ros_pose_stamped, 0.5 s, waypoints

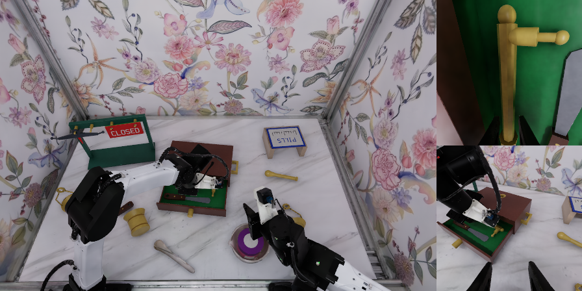R 209 -155 174, 86 39 -32, 41 -91 -1, 40. L 360 40 46, 41 -2 -91, -91 11 -40, 22. Camera -144 -53 865, 64 0 -77, -1 -100 0
right_pose: {position: {x: 0.2089, y: -0.1551, z: 0.1740}, orientation: {x: -0.795, y: -0.167, z: -0.569, w: 0.125}}
right_gripper: {position: 0.0397}
left_pose: {position: {x: 0.3603, y: 0.0397, z: 0.0462}, orientation: {x: -0.650, y: 0.731, z: -0.144, w: 0.149}}
left_gripper: {position: 0.0215}

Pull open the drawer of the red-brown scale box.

right_pose: {position: {x: 0.2085, y: -0.1552, z: 0.1739}, orientation: {x: -0.795, y: -0.166, z: -0.571, w: 0.123}}
right_gripper: {position: 0.0401}
left_pose: {position: {x: 0.3681, y: 0.0394, z: 0.0304}, orientation: {x: -0.647, y: 0.734, z: -0.143, w: 0.146}}
left_gripper: {position: 0.0220}
